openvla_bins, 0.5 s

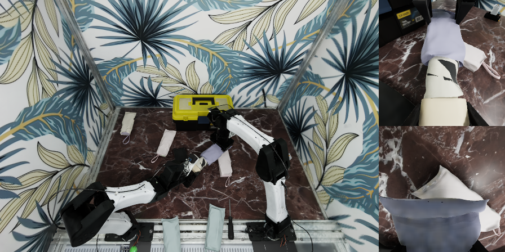R 161 112 912, 4 60 80, 66 58 -47, 54. L 24 208 835, 64 -12 76, 68 56 -48, 51. Camera 881, 1 -62 -78

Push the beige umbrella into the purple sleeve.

128 128 128 128 128 128 39 163 104 148 128 129 129 27
